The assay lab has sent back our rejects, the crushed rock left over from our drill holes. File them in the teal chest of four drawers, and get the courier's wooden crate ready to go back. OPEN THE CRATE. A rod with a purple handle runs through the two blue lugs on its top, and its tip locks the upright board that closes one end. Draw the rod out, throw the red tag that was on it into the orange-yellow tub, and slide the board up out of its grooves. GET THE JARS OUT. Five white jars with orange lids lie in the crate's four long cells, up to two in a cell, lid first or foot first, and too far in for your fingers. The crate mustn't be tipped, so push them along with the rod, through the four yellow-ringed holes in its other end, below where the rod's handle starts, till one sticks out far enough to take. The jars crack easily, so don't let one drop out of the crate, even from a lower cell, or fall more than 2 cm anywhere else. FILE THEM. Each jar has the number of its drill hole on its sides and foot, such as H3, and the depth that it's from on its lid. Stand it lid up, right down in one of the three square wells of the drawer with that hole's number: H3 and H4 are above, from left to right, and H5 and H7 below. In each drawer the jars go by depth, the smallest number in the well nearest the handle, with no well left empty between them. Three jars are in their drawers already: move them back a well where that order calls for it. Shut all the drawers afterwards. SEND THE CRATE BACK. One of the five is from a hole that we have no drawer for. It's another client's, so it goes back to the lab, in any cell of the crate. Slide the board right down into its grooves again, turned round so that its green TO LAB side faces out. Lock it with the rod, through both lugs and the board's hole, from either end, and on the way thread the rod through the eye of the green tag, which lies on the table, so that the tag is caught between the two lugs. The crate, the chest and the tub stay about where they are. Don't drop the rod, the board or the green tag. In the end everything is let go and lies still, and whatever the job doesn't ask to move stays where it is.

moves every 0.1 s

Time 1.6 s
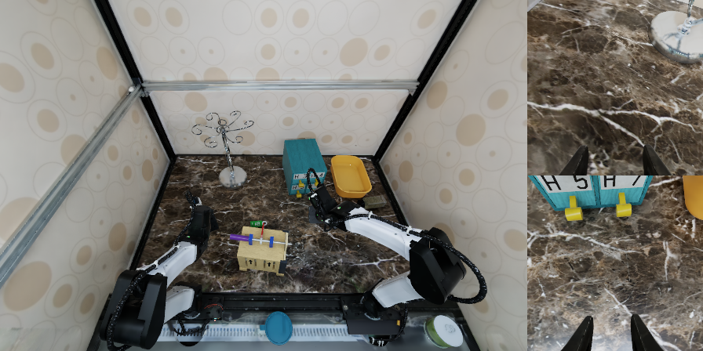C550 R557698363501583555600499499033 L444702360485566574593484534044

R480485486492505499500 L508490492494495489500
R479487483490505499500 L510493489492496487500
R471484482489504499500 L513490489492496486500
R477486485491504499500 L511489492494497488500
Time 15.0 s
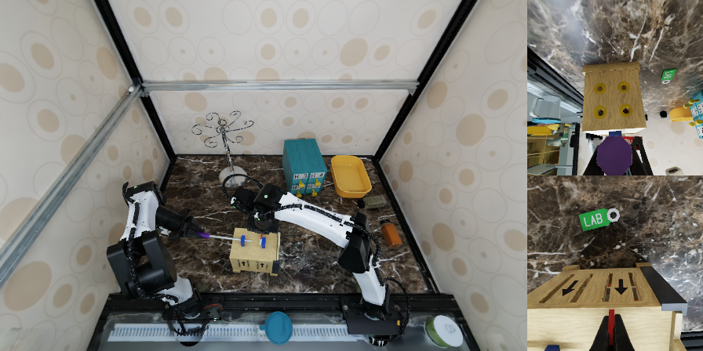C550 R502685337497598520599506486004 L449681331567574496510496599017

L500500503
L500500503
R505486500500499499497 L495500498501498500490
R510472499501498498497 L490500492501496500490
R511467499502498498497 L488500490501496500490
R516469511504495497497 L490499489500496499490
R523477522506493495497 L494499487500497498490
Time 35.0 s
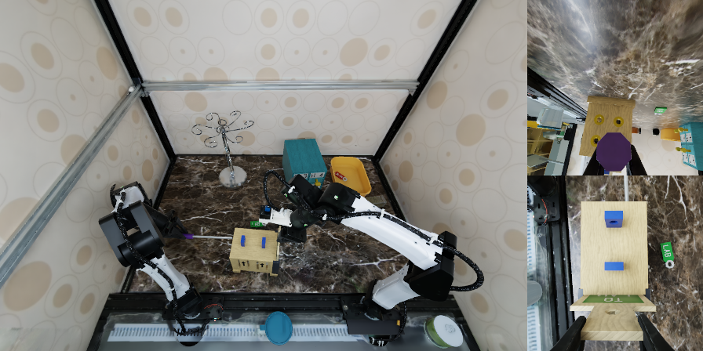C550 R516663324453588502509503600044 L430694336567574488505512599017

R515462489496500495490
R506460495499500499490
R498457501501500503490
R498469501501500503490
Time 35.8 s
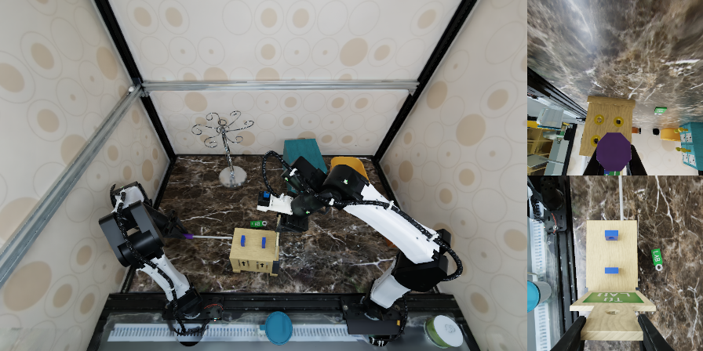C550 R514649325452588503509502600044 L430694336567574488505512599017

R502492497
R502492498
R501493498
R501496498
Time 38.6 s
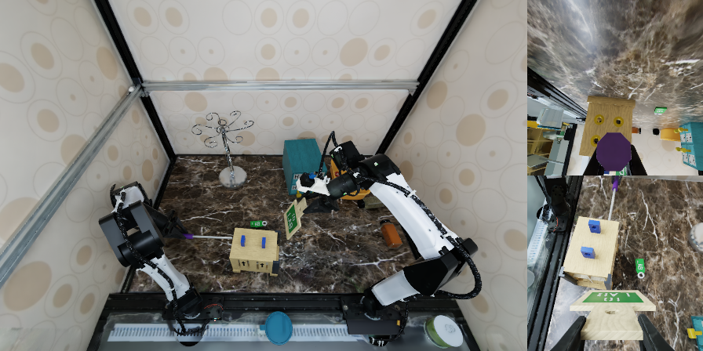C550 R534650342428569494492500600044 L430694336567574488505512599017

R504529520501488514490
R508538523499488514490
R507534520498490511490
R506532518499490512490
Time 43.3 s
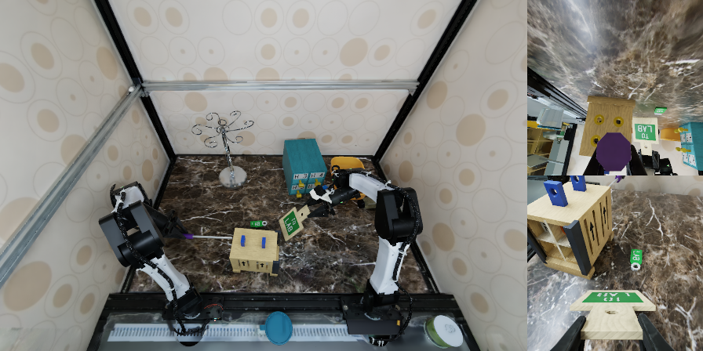C550 R544690360413543475474503596044 L430694336567574488505512599017

hold
R507507503501500498508
R515515504501500496500
R521522506502500495500
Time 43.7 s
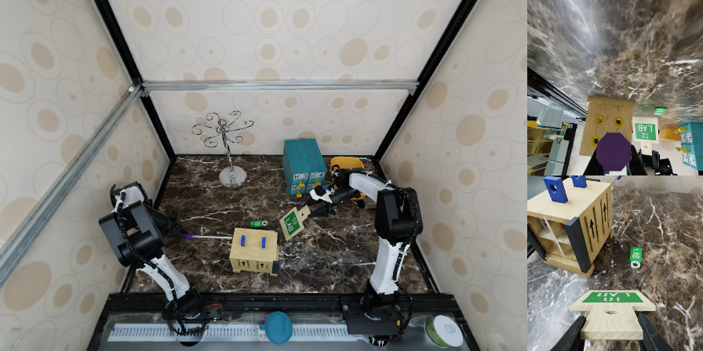C550 R545691360414545475474502596044 L430694336567574488505512599017

R525528506501500494500
R525534506500500493500
R524541505500499491500
R523546504500498490500
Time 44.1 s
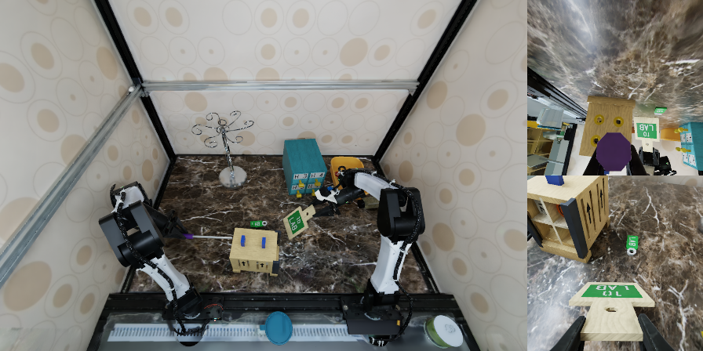C550 R551694363415548479476500597044 L430694336567574488505512599017

R523552504500498489500
R522557503500497488500
R519560502501497488500
R517559501501497489500
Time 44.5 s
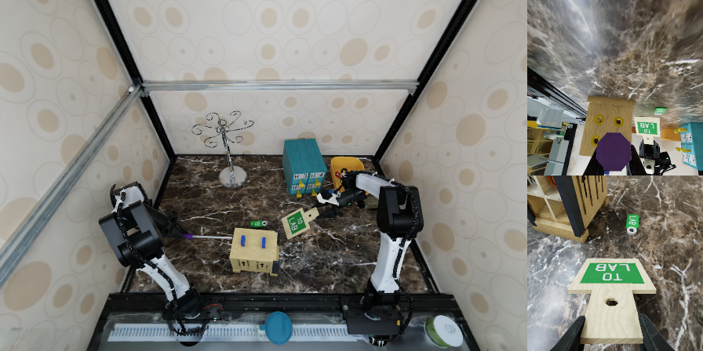C550 R556702365418554479476501597044 L430694336567574488505512599017

R515556499501497489500
R512546498500497491500
R510542497499498492500
R509539497499498493500
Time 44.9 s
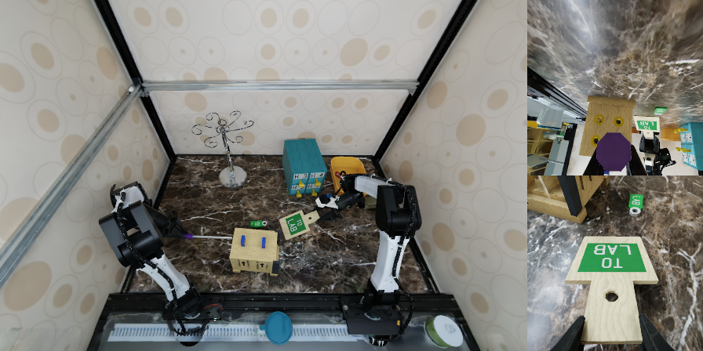C550 R557709365422559480475500597044 L430694336567574488505512599017

R509540497498498493500
R508537496498499494500
R507535495498499495500
R507534495498499495500
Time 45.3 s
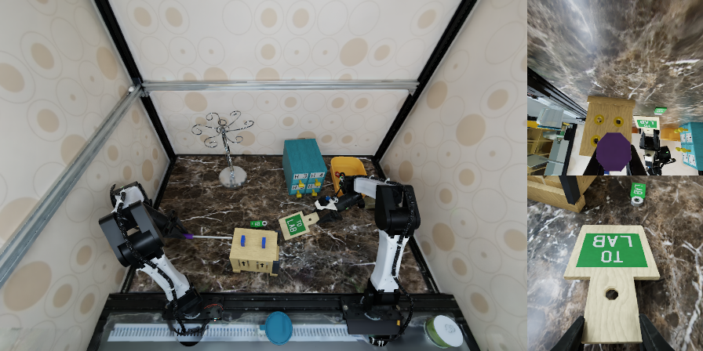C550 R558712365423561480474499597044 L430694336567574488505512599017

R507534496497499495500
R508535495497499494500
R508534495497499494500
R507531495497499495500
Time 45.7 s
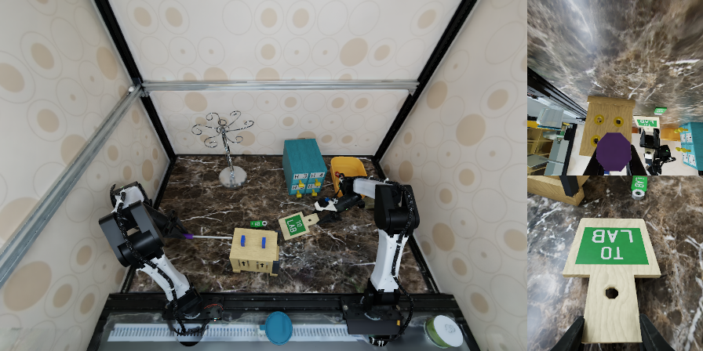C550 R558715366424562480474499597044 L430694336567574488505512599017

R507529494497499495500
R506528494496500496500
R506527494496500496500
R506526494496500496500
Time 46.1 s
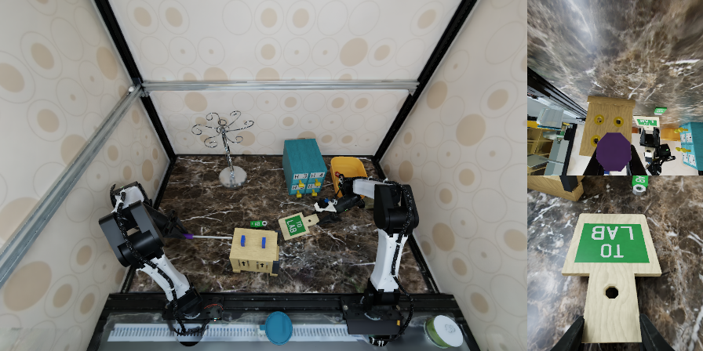C550 R559717366425563480474500597044 L430694336567574488505512599017

R506522494497499496500
R505514495498499497500
R503506496
R502503496
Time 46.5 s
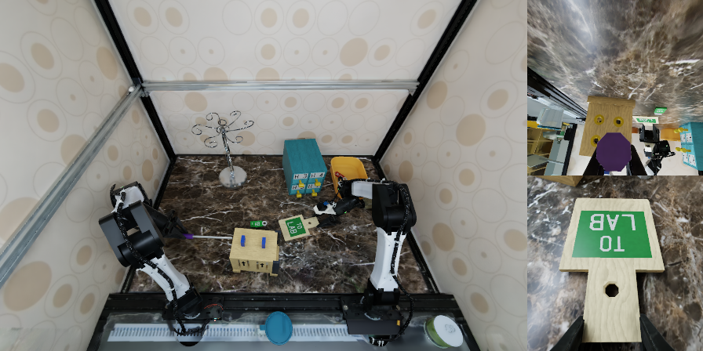C550 R560721365426565479474501597044 L430694336567574488505512599017

R501501496
R501500497
R500500497
R500499497
R500499497
R500499498
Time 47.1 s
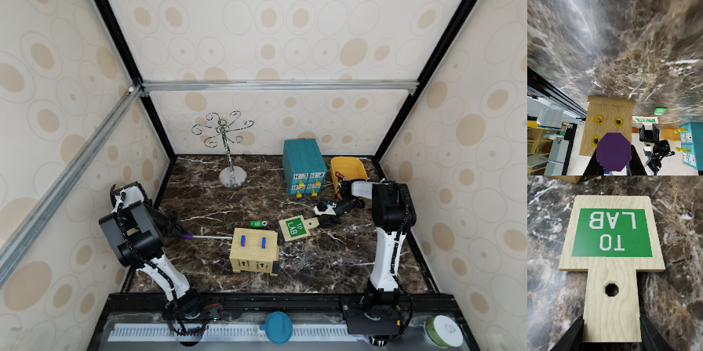C550 R560722365427565479473502596044 L430694336567574488505512599017

R500499498
hold
hold
hold
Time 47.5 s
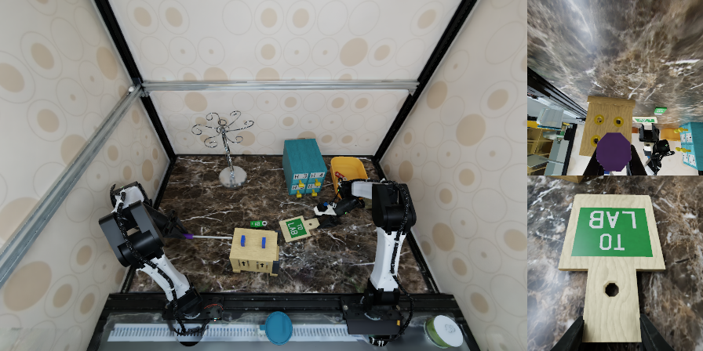C550 R560722364427565478473503596044 L430694336567574488505512599017

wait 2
R499499501
R499499501
hold
R499499501
R499499501
hold
R499499501500500501527
R499499501500500501527
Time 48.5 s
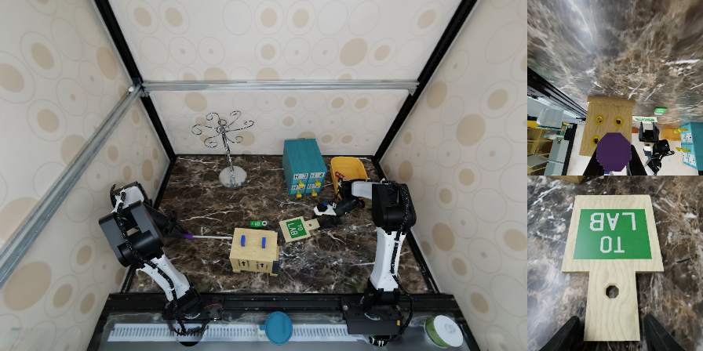C550 R560722364427565477473504596063 L430694336567574488505512599017

R499499501500500501515
R499499502
R499499502
R499499502
R502480505
R504462507501500502500
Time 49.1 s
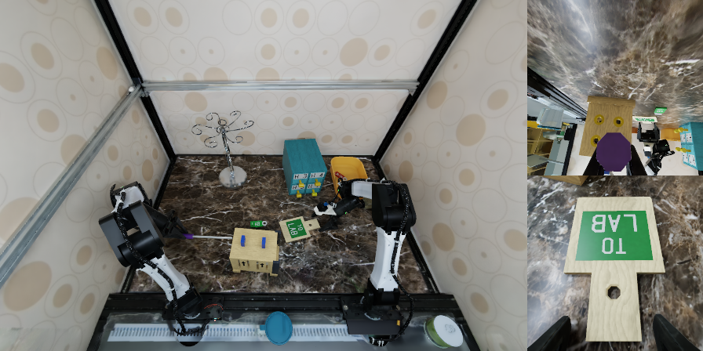C550 R560721364427565477473504596070 L430694336567574488505512599017

R493452504504504506495
R481449498507508510495
R472452483507511512495
R468457479508513513500
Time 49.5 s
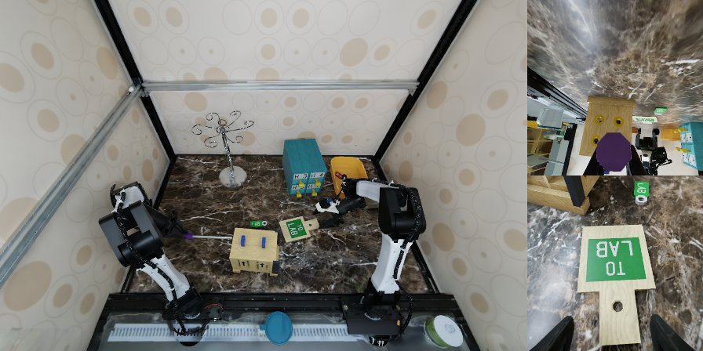C550 R558710360423561483479501598064 L430694336567574488505512599017

R469465482508511512500
R471470484507511511500
R474472484506511511500
R474472478505511511500
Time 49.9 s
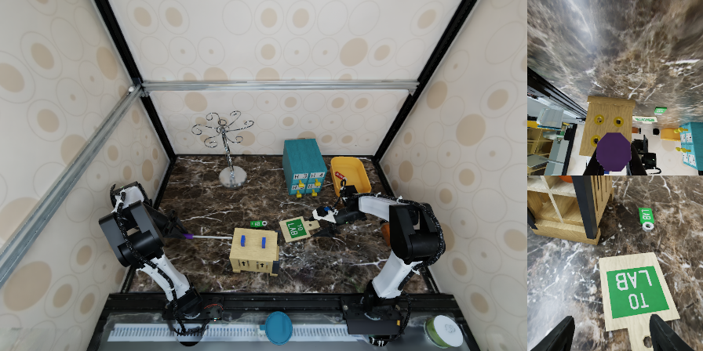C550 R550706349418556491489500599064 L430694336567574488505512599017

R480475488505509510500
R481474488505509510500
R481475485504510510500
R478475473504510510500
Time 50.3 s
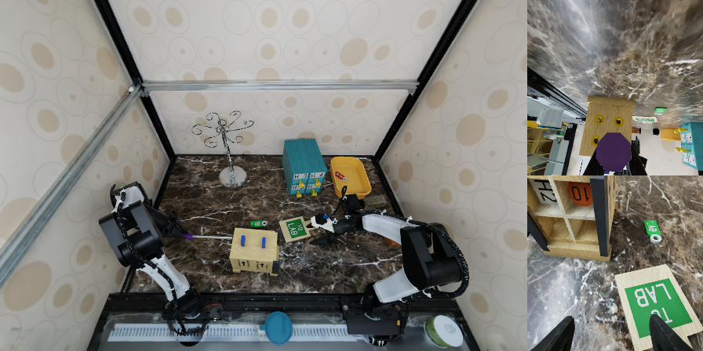C550 R546703339415552497498501600064 L430694336567574488505512599017

R481475483504507509500
R486480488504507508500
R491486491503506506500
R493492483502505505500
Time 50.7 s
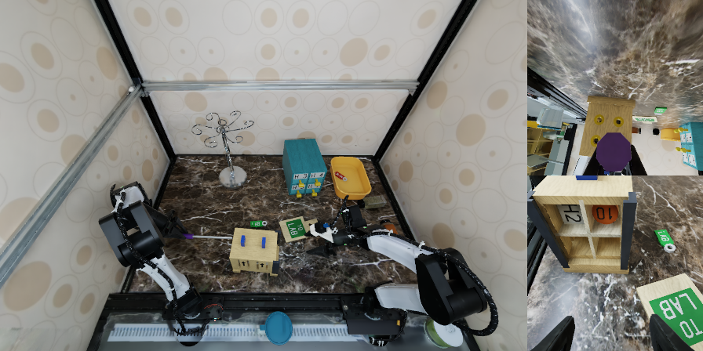C550 R543701330413549500503505600064 L430694336567574488505512599017

R494490491504504504500
R495489495505504503500
R495490497506504503500
R495491494506503503500
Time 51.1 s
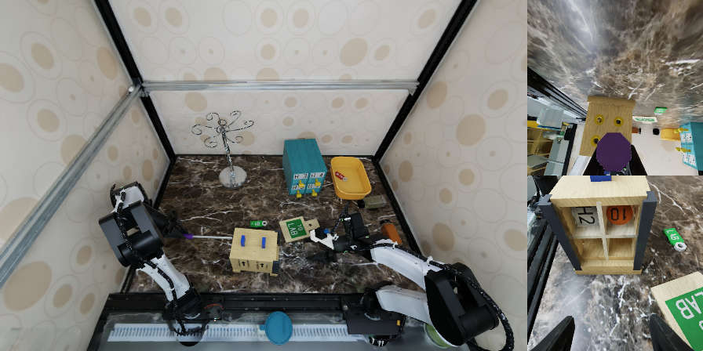C550 R542701325412548501505507600064 L430694336567574488505512599017

R495491495506503503500
R496490498506503503500
R496490500506503503500
R496491500506502503500
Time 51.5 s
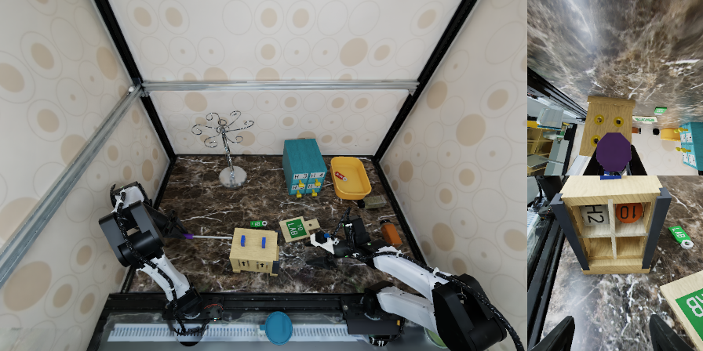C550 R542701322412548502506508599064 L430694336567574488505512599017

R495491499506502503500
R496491500506502503500
R496489503507502503500
R496489506508502503500
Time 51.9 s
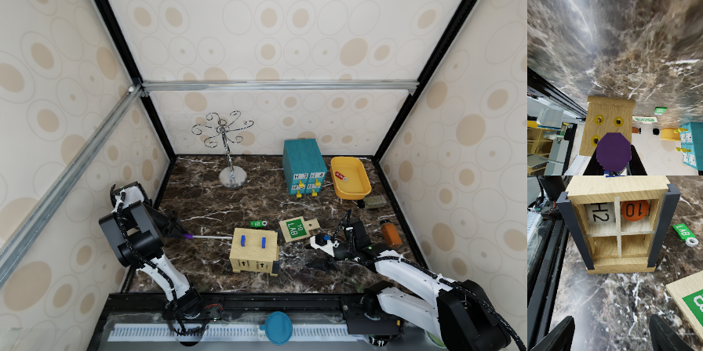C550 R542702320413548502507510599064 L430694336567574488505512599017

R496490507508501503500
R496490507508501504500
R496489507508501504500
R497490506507501503500
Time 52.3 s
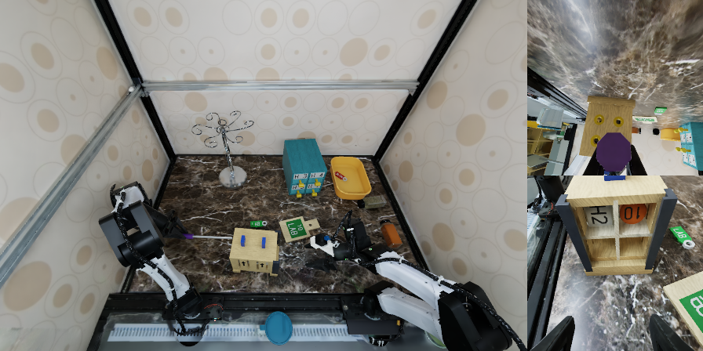C550 R541701320412547504508507599064 L430694336567574488505512599017

R497492505505500502500
R498496503503500501500
R499498502
hold
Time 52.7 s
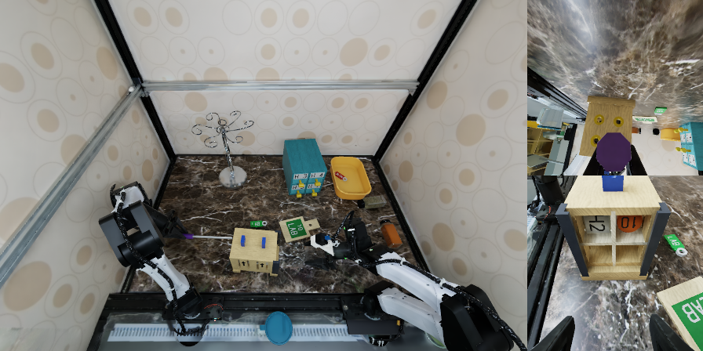C550 R541699321411546506508503600064 L430694336567574488505512599017

hold
hold
R486504502500500499463
R472508503500500497463
